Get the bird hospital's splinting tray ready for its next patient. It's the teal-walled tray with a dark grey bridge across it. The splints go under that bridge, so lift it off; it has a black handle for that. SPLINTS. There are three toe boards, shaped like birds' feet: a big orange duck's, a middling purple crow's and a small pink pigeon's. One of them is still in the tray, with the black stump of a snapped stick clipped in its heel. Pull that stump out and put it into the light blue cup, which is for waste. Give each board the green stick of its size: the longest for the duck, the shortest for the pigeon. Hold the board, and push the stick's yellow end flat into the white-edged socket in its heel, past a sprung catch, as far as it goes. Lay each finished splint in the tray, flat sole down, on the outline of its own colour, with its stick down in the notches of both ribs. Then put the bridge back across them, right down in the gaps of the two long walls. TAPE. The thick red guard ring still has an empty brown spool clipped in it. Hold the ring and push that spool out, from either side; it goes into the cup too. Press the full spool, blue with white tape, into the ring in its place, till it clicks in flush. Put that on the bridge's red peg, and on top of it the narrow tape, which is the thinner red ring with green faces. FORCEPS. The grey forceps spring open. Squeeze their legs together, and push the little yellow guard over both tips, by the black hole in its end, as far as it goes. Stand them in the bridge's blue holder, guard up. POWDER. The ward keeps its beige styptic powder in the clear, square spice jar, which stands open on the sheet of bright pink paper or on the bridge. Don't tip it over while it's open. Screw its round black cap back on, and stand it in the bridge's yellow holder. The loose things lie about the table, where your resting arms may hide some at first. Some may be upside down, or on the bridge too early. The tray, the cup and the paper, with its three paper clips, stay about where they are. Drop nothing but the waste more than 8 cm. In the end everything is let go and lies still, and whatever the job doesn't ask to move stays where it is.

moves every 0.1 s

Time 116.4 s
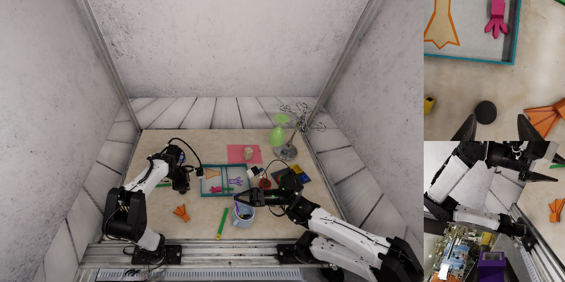C548 R525658321400507501507594534023 L473697355535593509514504401040

R488496490492493506490 L467505502495502510500
R487495490492492507490 L464505503495502511500
R484499488490491507490 L458506507494502512500
R489498490492493505490 L466504503495501510500
R489495490493493506490 L467504501495502510500
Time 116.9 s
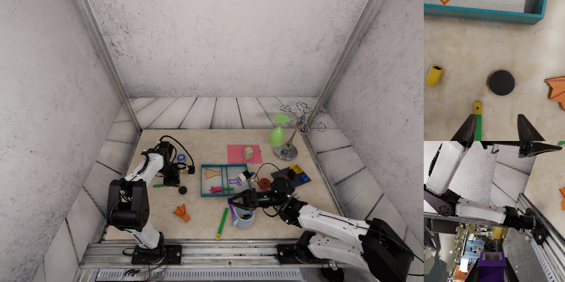C548 R520662319400504493502598520023 L460700360522597507513504401040

R488493490492492508490 L464504502494502511500
R486498489490491507490 L460505506494501511500
R489498489492492506490 L466504503494500509500
R491492490495493507490 L471503499494501508500
R492490490496494507490 L476501497495501507500
